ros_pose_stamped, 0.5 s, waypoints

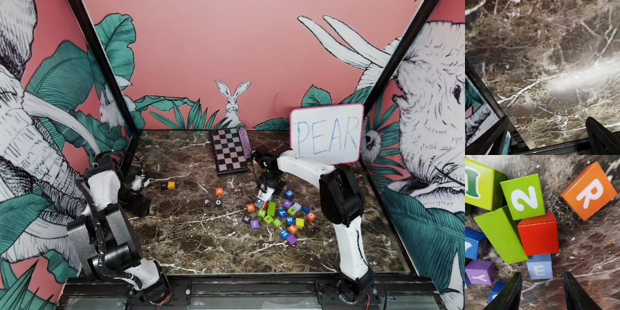R 349 -82 35, -1 -2 -100, 54 84 -2, 49. L 248 424 100, 8 -3 -100, -34 -94 0, 92. Camera -123 87 863, 64 -2 -77, -1 -100 2
right_pose: {position: {x: 0.3494, y: -0.0823, z: 0.0346}, orientation: {x: -0.281, y: -0.960, z: 0.009, w: 0.005}}
right_gripper: {position: 0.0485}
left_pose: {position: {x: 0.2484, y: 0.4236, z: 0.0998}, orientation: {x: 0.984, y: -0.174, z: 0.040, w: 0.008}}
left_gripper: {position: 0.0919}

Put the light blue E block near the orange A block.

right_pose: {position: {x: 0.3485, y: -0.0856, z: 0.0092}, orientation: {x: -0.281, y: -0.960, z: 0.011, w: 0.004}}
right_gripper: {position: 0.0490}
left_pose: {position: {x: 0.2483, y: 0.4234, z: 0.0997}, orientation: {x: 0.984, y: -0.174, z: 0.039, w: 0.008}}
left_gripper: {position: 0.0929}
